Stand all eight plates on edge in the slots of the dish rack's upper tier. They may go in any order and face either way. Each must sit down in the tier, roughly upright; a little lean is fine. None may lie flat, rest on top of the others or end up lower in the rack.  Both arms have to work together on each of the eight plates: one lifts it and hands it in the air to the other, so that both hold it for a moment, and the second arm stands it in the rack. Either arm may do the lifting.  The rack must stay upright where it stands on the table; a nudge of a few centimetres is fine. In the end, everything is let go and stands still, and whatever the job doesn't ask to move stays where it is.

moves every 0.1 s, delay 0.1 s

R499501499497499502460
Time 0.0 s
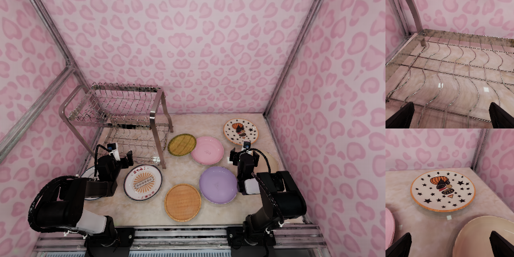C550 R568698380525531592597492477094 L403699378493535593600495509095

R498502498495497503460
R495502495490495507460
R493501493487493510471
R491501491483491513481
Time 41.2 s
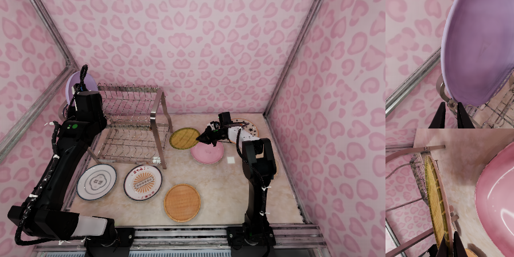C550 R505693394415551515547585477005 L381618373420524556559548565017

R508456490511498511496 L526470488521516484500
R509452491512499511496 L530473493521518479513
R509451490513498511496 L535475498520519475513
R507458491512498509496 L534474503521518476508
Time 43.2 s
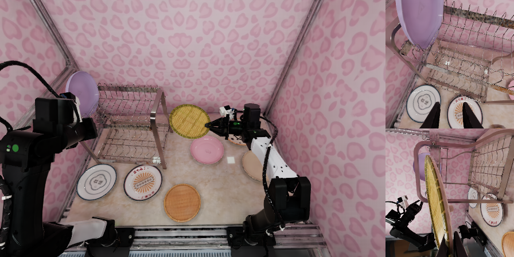C550 R512640373403512521514599506005 L409615351486562577597494523030

R481458486513498505496 L545464496513515470500
R483464490512499504496 L541463499513514471500
R479463490513501504496 L542461498513514470500
R476461492514502503496 L544461498512515469500
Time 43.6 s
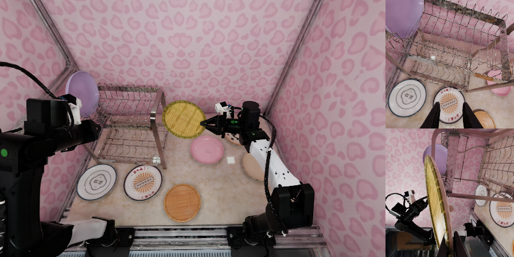C550 R506631368402507516509599512005 L416614347503565576597479514030

R478464495513504503496 L541461499513513472500
R475462496515505503496 L542459499512514471500
R472460498516506502496 L544458499511515470500
R475462500516507502496 L540457500512514472500
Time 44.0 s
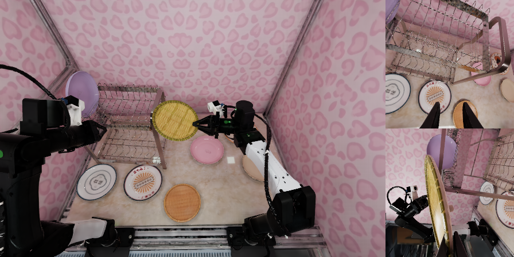C550 R498626363401506512508598516005 L422613345520566572593464507030

R475466501515507502496 L540459501512514473500
R477475504513508501496 L538459501512513474500
R477478506512508501496 L537459503511513475500
R482479507512508501496 L533459504512511477500
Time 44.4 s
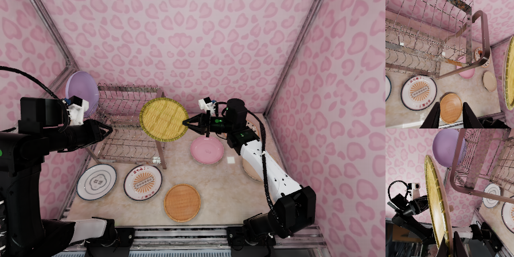C550 R489621359401505511507597523005 L429612343536565568587451501030

R486482511511508501496 L532460506511511477500
R489486513510509501496 L532459506512511477500
R490487514509508501496 L531459507512511478500
R491487513509507501496 L530459508512511479500
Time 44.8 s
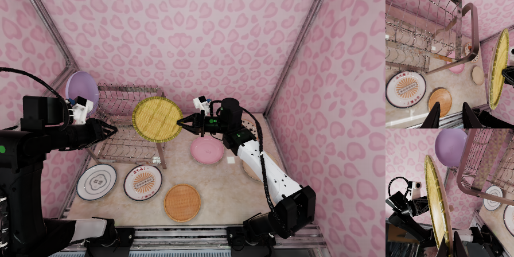C550 R485618358401505512508596527005 L433612342545563563582443498030

R493486513509507501496 L528459509513510480500
R495486512509507502496 L527459509513509480500
R497486511509506502496 L526459508513509480500
R498486512508506502496 L524458508514509481500
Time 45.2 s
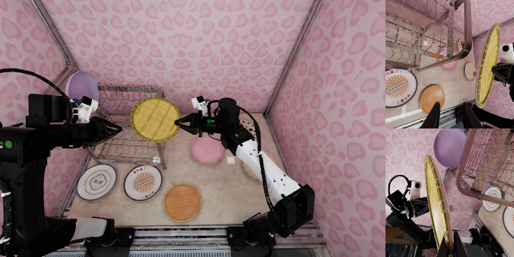C550 R483619358401506513510596527005 L437612343554561559577436497030

R498486511508506502496 L521458508514507484500
R498486511508506502496 L519459507515506486500
R498487509508505502496 L517460506515505487500
R499490507506503502496 L517459505516505487500
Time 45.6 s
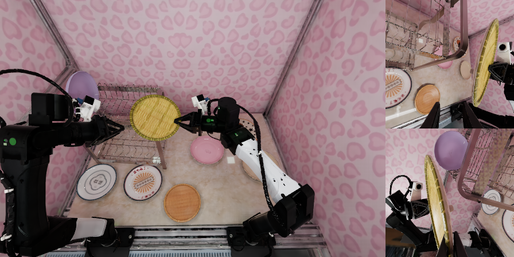C550 R483618359401506515510595529005 L439612344558559556573432496030

R499493505504502502496 L517459504515505487500
R499495502503501501496 L516460503515505488500
R500496500 L514461503515505489500
R500497499 L511464503515504491500
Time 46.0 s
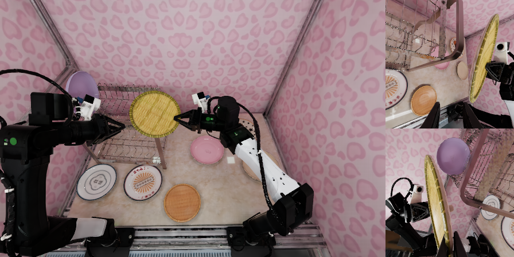C550 R482616361402504519510594533005 L440610345561555557570429495030

L509470505514503494500
L506478507511502496500
L503484509509501498500
L500490509506500500500
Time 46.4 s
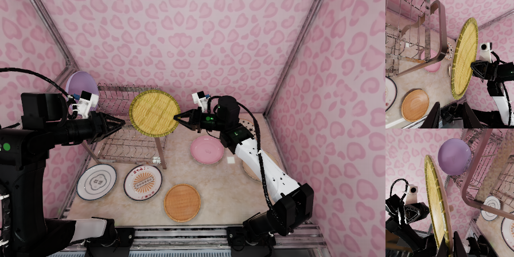C550 R482615361402504519510593534005 L443604343566547558565425488030

L499495508504500501500
L499498506
L499502505
L499503503
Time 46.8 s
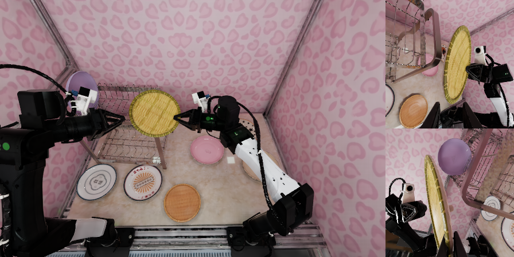C550 R482615361402504519510593534005 L443601345567543560564425483030

L498502501
L499501499
L499501499
hold
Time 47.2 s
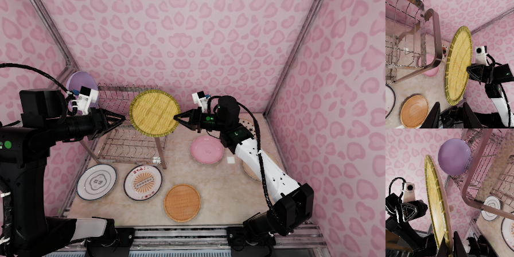C550 R482615361402504519510593534005 L443601346567544560564425483030

L499502499
L499502499
L499502499
L499502500
L499502500
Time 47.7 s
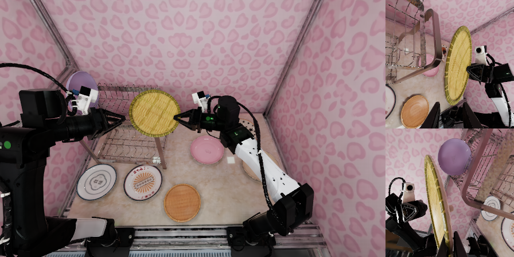C550 R482615361402504519510593534005 L443601346567544560564426482030

hold
hold
L500503502500499499500
L501504503500499497500
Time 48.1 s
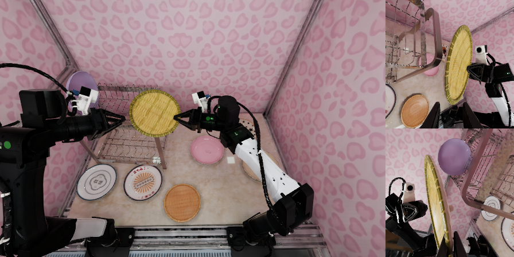C550 R482615361402504519510593534005 L443601345567544560564426483030

L504508507500499495500
L506506510501500493500
L510503512502500493500
L513499513504501494500
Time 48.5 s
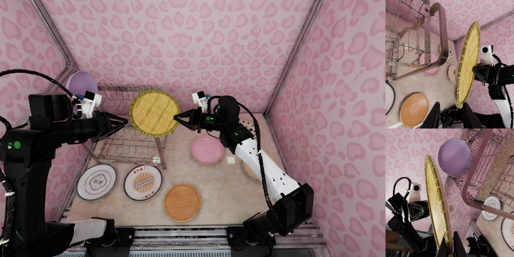C550 R482615361402504519510593534005 L443607347567545559563424487030

L514497511504501495500
L511495508504500496500
L508494507504499497500
L507495506504499497500
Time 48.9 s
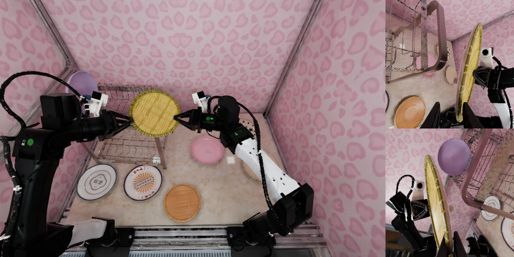C550 R482615361402504519510594534005 L447609351569543559561422486030

L508497505503499498500
L509498505502499498500
L507496504502499498500
L505497505
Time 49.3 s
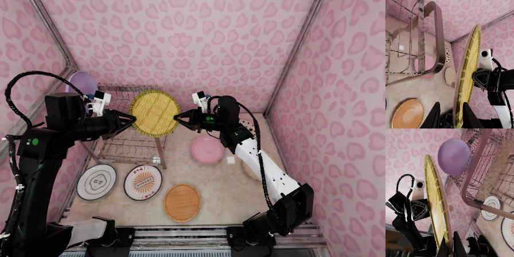C550 R482615361402504519510594534005 L449609352569542559560422485030

L504499505
L505499504
L505499503
L504498502
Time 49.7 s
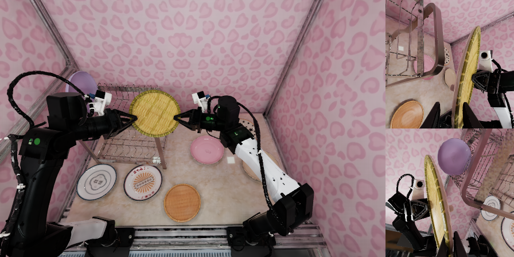C550 R482615361402504519510594534005 L449609353569541560560421485030

L503499503
L503499502501500499470
L503499502501500499470
L503499501501500499489
